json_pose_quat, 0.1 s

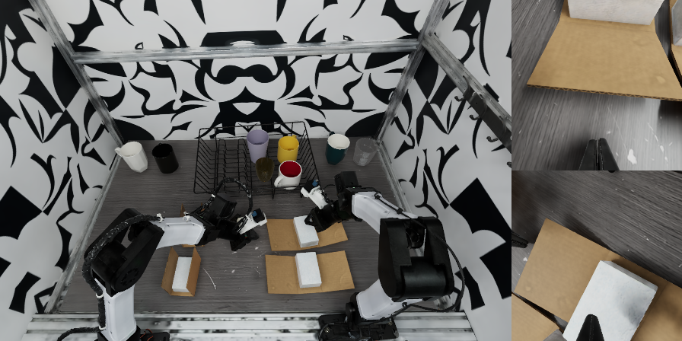R 299 -226 77, 22 55 -80, 53 -76 -37, 0. L 289 -51 24, 7 -71 -70, -99 -16 6, 0. Camera -101 -44 868, 62 -3 -78, -9 -100 -3
{"right": {"position": [0.299, -0.226, 0.077], "rotation": [0.251, -0.920, -0.237, -0.186], "gripper": 0.000}, "left": {"position": [0.289, -0.051, 0.024], "rotation": [0.272, 0.710, -0.588, 0.275], "gripper": 0.000}}

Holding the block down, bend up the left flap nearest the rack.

{"right": {"position": [0.291, -0.226, 0.068], "rotation": [0.255, -0.926, -0.233, -0.153]}, "left": {"position": [0.288, -0.069, 0.034], "rotation": [0.292, 0.661, -0.616, 0.313]}}
